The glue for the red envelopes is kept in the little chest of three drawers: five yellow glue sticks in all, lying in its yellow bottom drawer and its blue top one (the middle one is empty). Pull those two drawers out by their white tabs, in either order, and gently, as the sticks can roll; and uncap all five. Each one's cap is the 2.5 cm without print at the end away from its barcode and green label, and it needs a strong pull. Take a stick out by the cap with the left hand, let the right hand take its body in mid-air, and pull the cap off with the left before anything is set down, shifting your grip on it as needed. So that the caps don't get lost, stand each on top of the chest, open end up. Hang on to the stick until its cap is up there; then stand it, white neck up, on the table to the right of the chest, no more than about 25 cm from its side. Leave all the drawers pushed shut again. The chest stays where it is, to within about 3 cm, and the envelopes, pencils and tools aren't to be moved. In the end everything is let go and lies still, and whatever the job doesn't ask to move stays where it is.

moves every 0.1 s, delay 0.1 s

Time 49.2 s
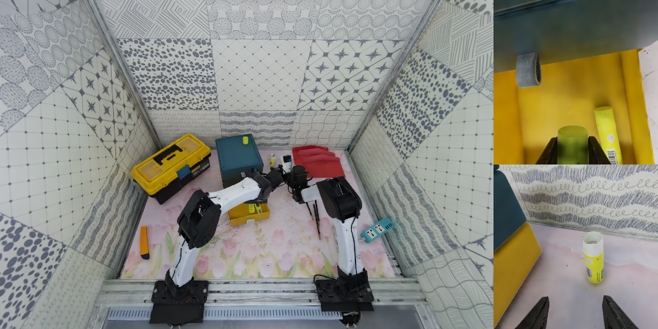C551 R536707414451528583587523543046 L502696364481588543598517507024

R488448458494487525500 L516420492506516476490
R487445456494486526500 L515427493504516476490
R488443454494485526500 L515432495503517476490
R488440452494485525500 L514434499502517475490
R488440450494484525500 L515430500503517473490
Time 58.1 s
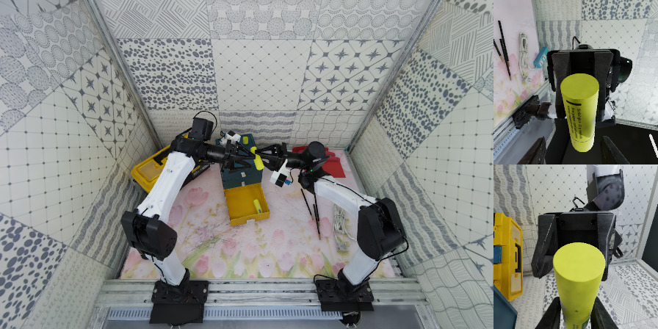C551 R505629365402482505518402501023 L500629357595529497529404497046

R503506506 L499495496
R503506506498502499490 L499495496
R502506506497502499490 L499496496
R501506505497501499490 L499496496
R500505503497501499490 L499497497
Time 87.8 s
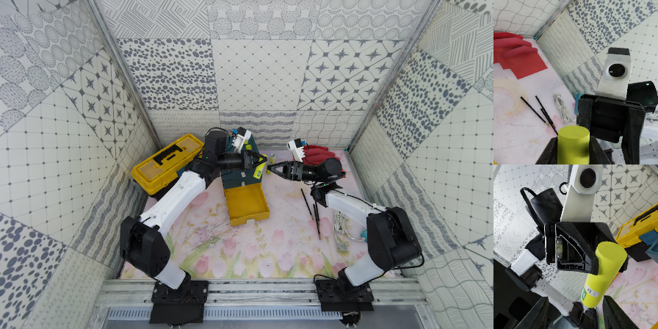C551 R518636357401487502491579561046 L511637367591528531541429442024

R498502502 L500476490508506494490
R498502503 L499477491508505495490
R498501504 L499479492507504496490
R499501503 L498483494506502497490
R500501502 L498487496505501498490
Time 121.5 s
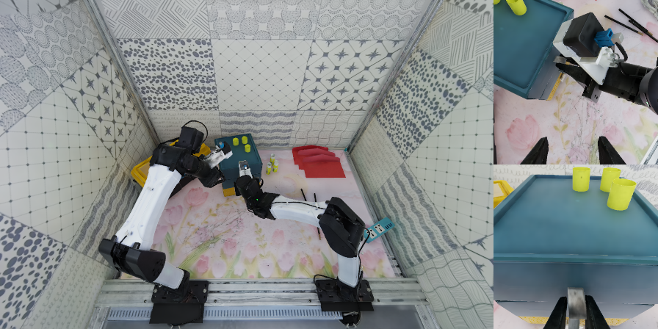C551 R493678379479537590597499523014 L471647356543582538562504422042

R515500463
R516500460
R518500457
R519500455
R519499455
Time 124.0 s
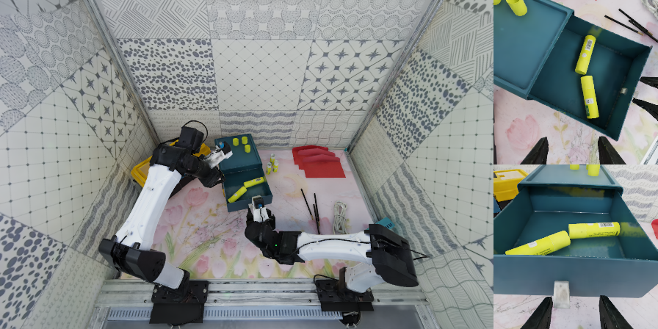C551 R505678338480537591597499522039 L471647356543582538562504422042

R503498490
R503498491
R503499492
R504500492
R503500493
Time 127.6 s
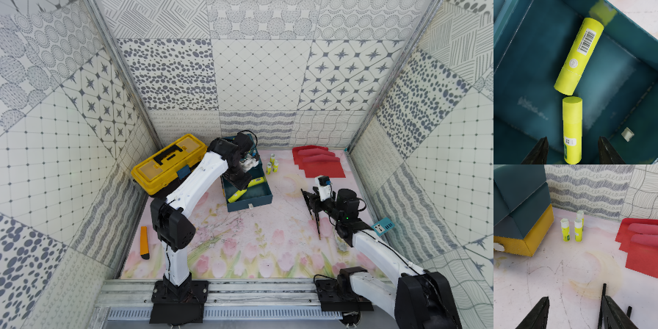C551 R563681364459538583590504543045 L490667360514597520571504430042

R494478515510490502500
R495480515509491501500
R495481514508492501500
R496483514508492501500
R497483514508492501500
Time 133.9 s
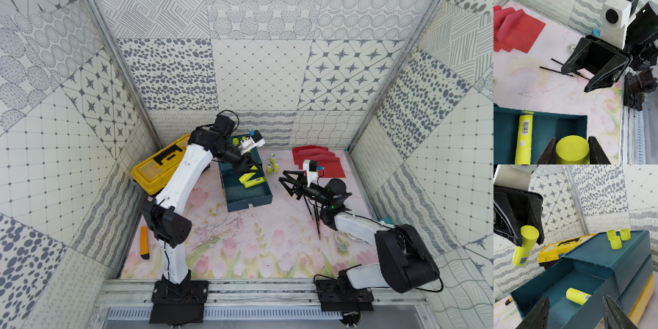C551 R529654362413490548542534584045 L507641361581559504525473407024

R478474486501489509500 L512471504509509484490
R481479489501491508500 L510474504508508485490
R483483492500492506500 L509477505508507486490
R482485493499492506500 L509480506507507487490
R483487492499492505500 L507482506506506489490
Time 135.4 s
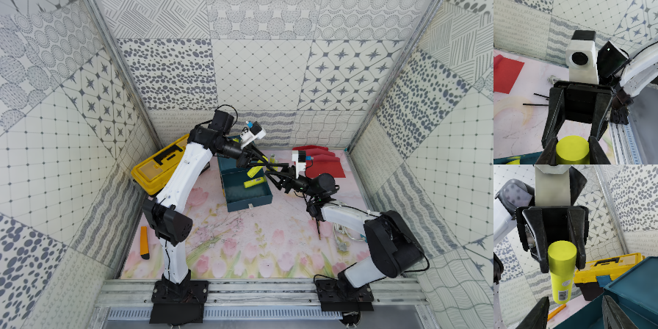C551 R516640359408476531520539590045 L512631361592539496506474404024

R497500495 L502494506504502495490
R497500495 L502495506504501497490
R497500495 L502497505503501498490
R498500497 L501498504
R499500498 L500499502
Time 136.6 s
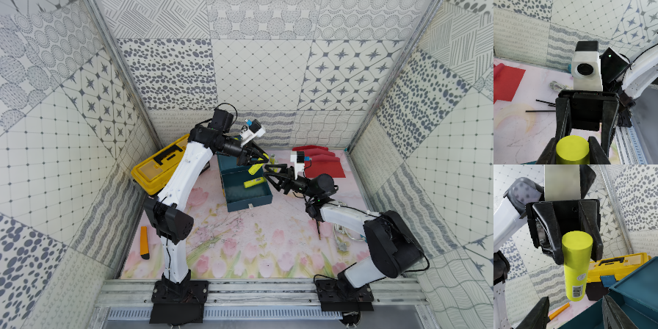C551 R512638356407475526515538591045 L512630362593535495504477403024

R476495514497502500500
R488502514496504499500
R494503511497504499500
R499504510498504499500
R500503509499504499500
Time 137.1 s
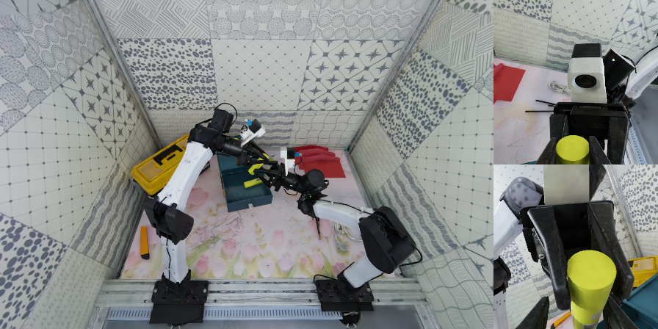C551 R506636358407474526514540590045 L512630362593535495503477403024

R500503508499503499500
R500503508499503499500
R500503507499503499460
R500502505500502499460
R500501502500501500476
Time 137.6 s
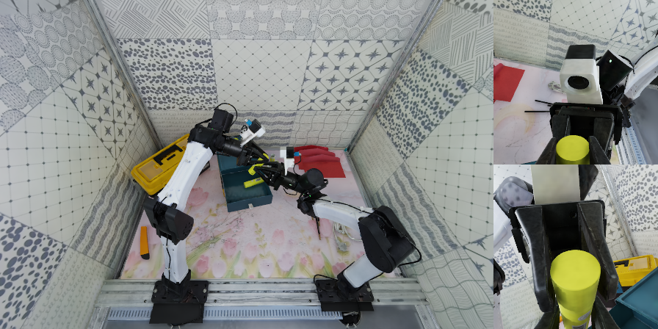C551 R506637359407475529517541590024 L512630362593535495503477403024

R500500501500500500477
R500500501500500500477
R500500501500500500477
L500500500500499500523
L501500499500500500523
L501500499500500500520
hold
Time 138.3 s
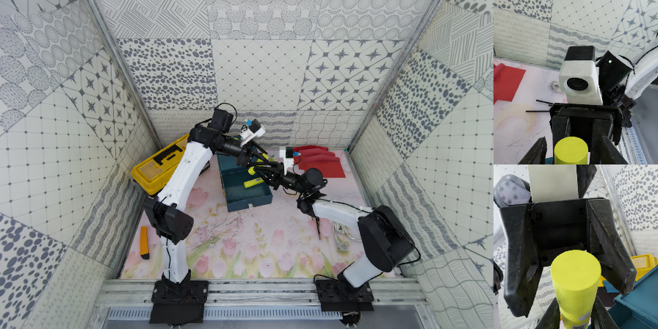C551 R505638360407476529517541589024 L512630363593535495504478403046

R501497499
R501497499
R500498499 L487496500
R500498498 L475492500
R500498498 L477491499500500499500
R501493503501496498490 L477496493500500495500
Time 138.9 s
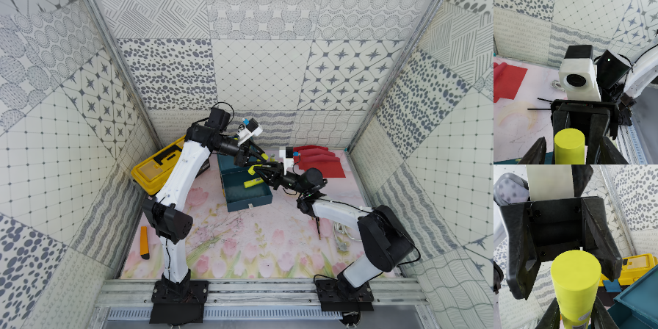C551 R505638360407476529517541589024 L507627363593535499506480402046

R502489506501493496490 L483505486497501493500
R501488507501490494490 L483502482498500492500
R501497506499490493490 L485487486504500490500
R498505505497490492490 L490482490506501490500
R499508507496491492490 L495485492504502492500
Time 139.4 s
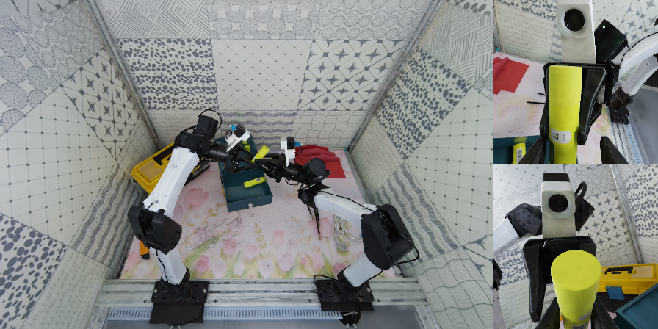C551 R506630362405477519510535593024 L500631359595532500508477403046

R500508508496492492490 L498489494501502494500
R501508509496493493490 L499491493500502494500
R502506509496494493490 L498491490499503495500
R502504509497494494490 L498491489498503495500
R503503510497496495490 L498491489498503495500
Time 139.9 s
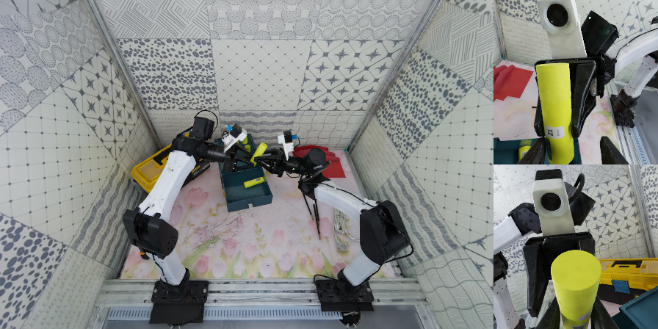C551 R505629363402484509502536593024 L500631360596529502508480402046

R503505509520502495490 L499492488483499496500
R503506508541508495490 L499493488467495497500
R503506508560512495490 L500493488455493498500
R504505509569515495490 L500494488449491498500
R504504510574516495490 L500494488445490499500
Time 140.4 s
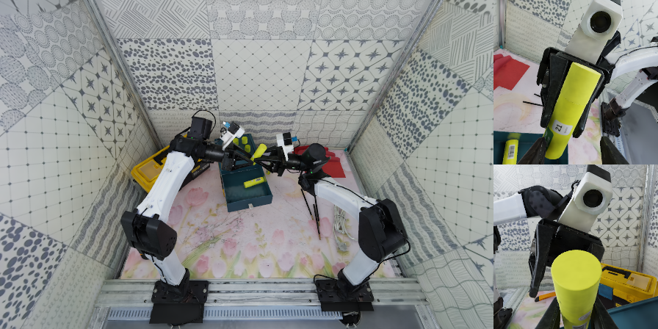C551 R506629364401486505507490599024 L499630360596529503517452414046

R502503508577516495490 L501494489444490499500
R501503506577515495490 L501494490445489499500
R501504505577515495490 L501494492445489499500
R501505505577515495490 L501494493446488500500
R501505505577515495490 L501494493446488500500
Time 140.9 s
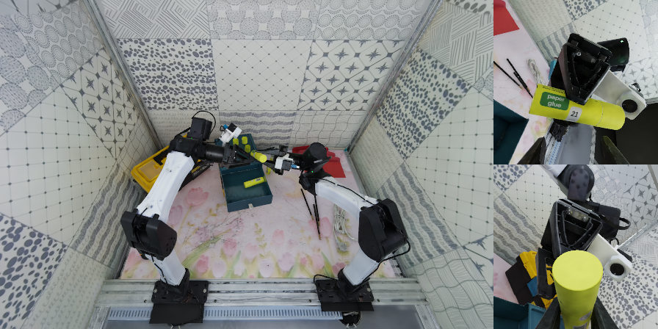C551 R506629365402483507518414548024 L499630358595530500528411464046

R501505505556511496490 L501494493461492499500
R501505505534508497490 L501494493475496499500
R501505505516505498490 L501494493487499498500
R501505505507503499490 L501494494494501498500
R501505505502502499490 L501494493497502498500
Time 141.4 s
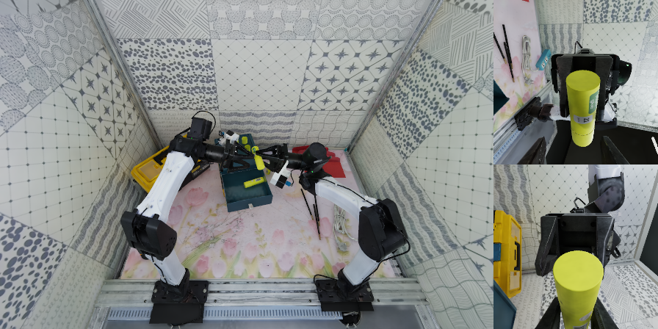C551 R506629365402482506518402500023 L499630358595531498531405497046

R501505505 L501494494498502498500
R500504505 L501495494
R500504504 L501495495
R500503502 L500496497
L500497498
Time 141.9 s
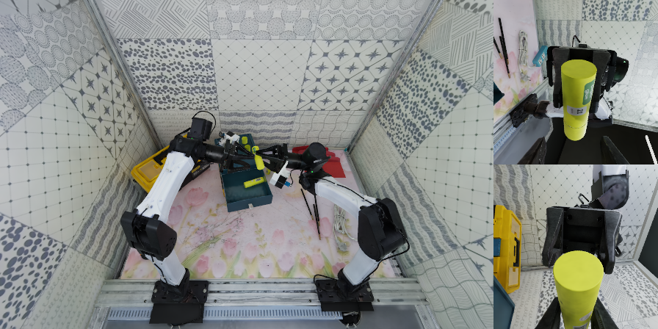C551 R506630366402482507517402499023 L499629357596529496529404499046

L500498500
L500498500
L500498501
hold
hold
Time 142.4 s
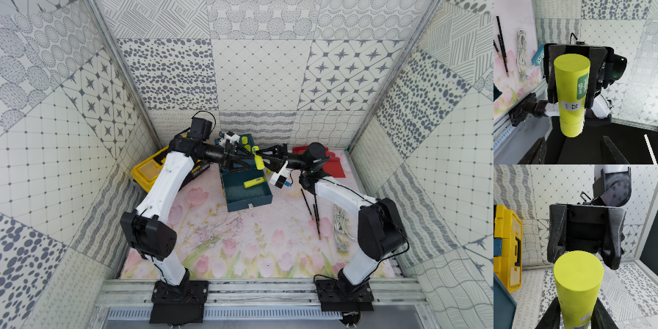C551 R506631366402483507517402500023 L499628356596529496529404499046

hold
hold
hold
L511506497501499500500
L523510493
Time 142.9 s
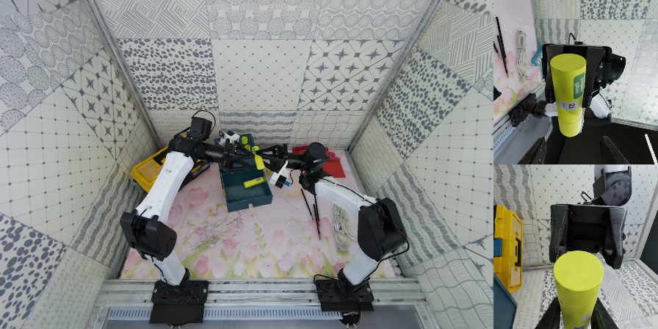C551 R506631366402483507517402500024 L499628356596528496528404498046

L527512494
L525508502502496501500
L513505511503495501500
L506505513502494501500
L501505511501495501500
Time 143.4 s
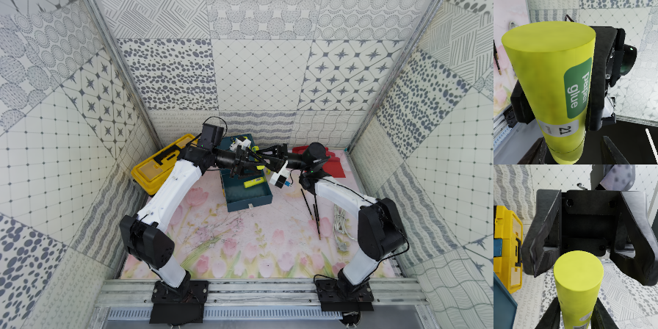C551 R506631366402483507517402500024 L508630352596528493527404496046

L500507509500495501500
L499507508499496502500
L499506507499496502500
L499504506500497501460
L500503504500498501460
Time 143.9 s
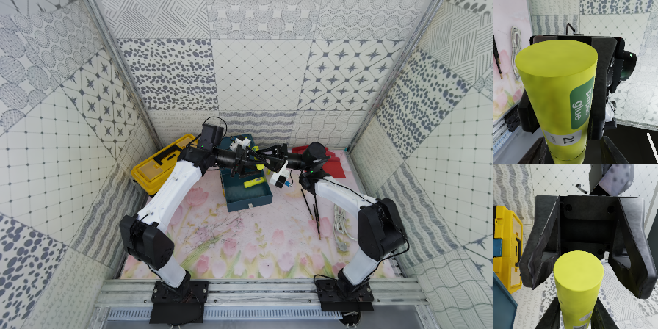C551 R506630366402482508518402500024 L508631353596529496529404498026

L500502502500499500475
L500501502500500500477
L500501502500500500477
L500501502500500500477
R499503510 L500500491
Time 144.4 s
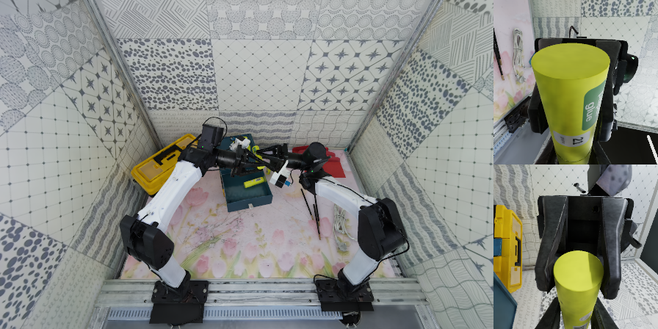C551 R506630366402483508518402501024 L509631353596529497529404498024

R499506521 L500499479
R499508531 L500498469
R502508540 L500494460
R506508548497507501490 L502490451498506498490
R511509554494511501490 L505489443496510497490
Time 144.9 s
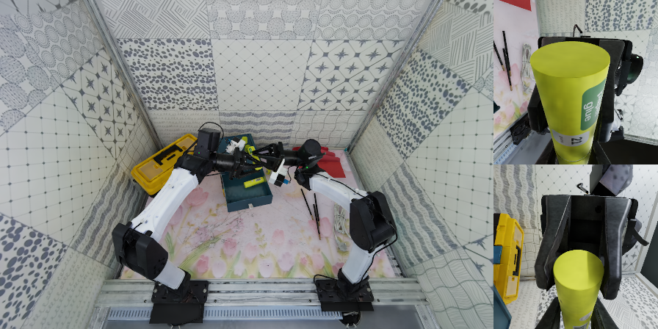C551 R502631367402484493517402494024 L506633354594532512532406495024

R514512559492514502490 L506488438493514497490
R516514560489517502490 L507489437491517496490
R518516564487520502490 L508489433489520495490
R519517567486522502490 L509488429489522495490
R520515567486523502490 L509487429489523495490
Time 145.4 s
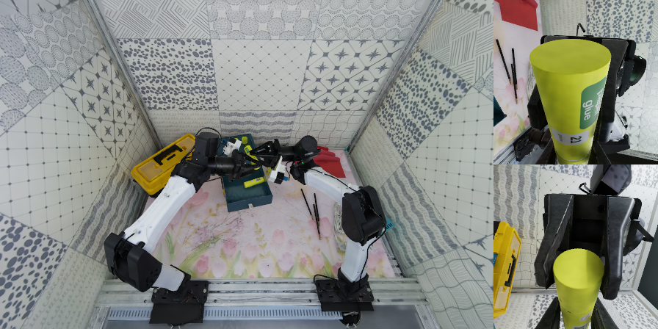C551 R501631370402483489518402492024 L508634349593533515534406495024

R521516559488519501490 L502485442491518495490
R507509530493509501490 L497493472494508497490
R495502514497503501490 L500503482494505500490
R494502512 L501507485494504501490
R496504513497501501490 L500504485495503500490
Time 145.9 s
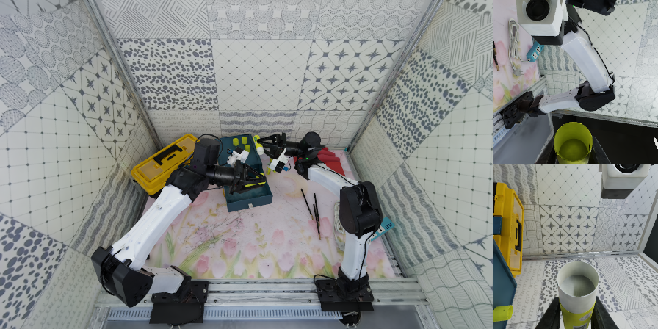C551 R508635386402483507517402497024 L508629336596529501529404495024

R496505511497501500490 L500501486496503500490
R497505509497501500490 L500500489497503500490
R498503506 L501500493498503500490
R498502506 L501501494498503500490
R498503506 L501501494498503500490
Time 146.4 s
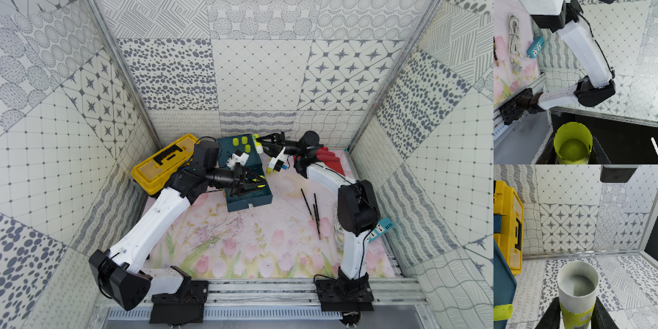C551 R507635387402483507517402498024 L508629334596529500529404496024

R498503506 L501501494498503500490
R498503505 L501501494498502500490
R499503503 L501501495
R499501501 L501500497
hold
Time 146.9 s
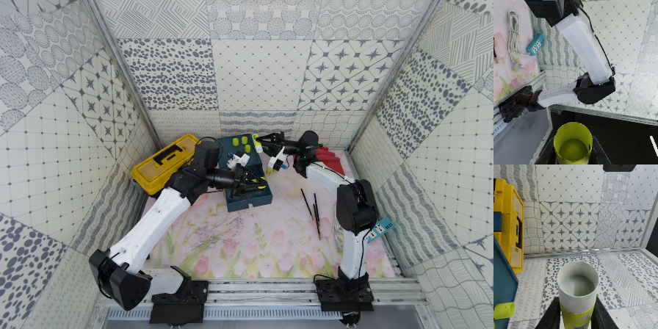C551 R507636388402483508517401500024 L508629333596529499529404497024

hold
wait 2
R503501500495503502490 L497505511507501501490
R506502502489506504490 L495510522515501502490
R510505502485509506490 L493514534523501503490
R512502501484510507490 L492516543527501504490
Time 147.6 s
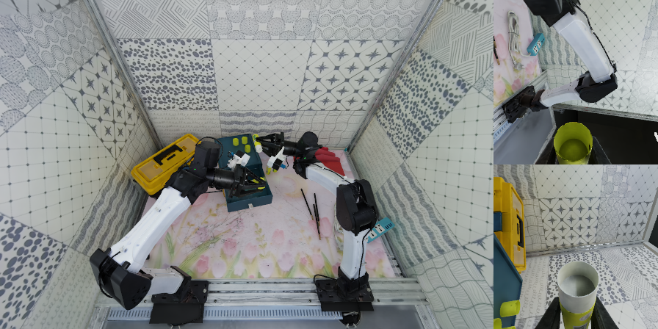C551 R507640390403483515519402510024 L507631335595530499530405489024

R515494499486511508490 L490515547529501505490
R516486497488512509490 L489514547530502505490
R514481495494509507490 L492509534523502503490
R513485496494509507490 L491510534523502504490
R513490498492509507490 L490511537524502504490
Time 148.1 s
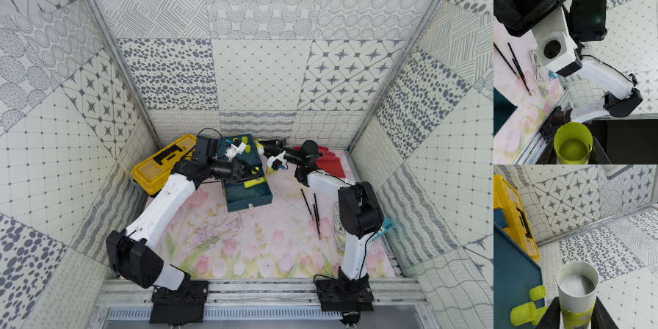C551 R511643392407482530527407526024 L504637349594534507534414463024

R512493496493507506490 L491508536521502503490
R512494497493508507490 L489511539521502504490
R512493497493508507490 L489512541522502505490
R511491495495507507490 L489510537520502504490
R512491495494508507490 L488512539520502504490
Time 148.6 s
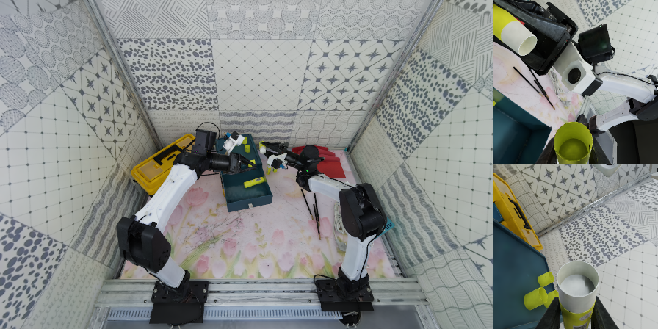C551 R514648394411483543535414538024 L500641363592536514537426443024

R512493496493508507490 L487514541521502505490
R511493495495507507490 L488512539519502505490
R511494497494508507490 L486514541520502505490
R512497497493508507490 L485515542521502506490
R511496496494507507490 L486514539519502505490
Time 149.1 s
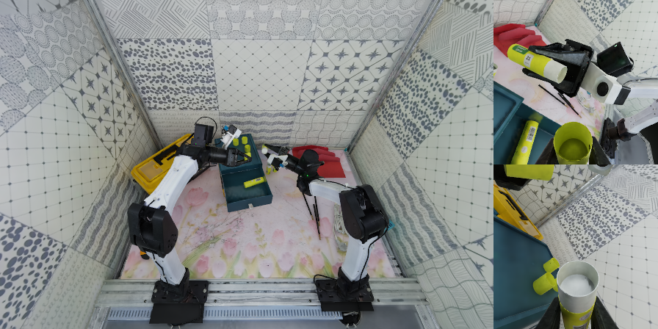C551 R516653396417486555544423546024 L496645376591536520539442428024

R512497497494508507490 L485516541520502506490
R512498498494508508490 L484518543521503507490
R511496496495507507490 L485516539519502506490
R512498497494508507490 L484519540519502507490
R512500498493509508490 L483522541520503507490
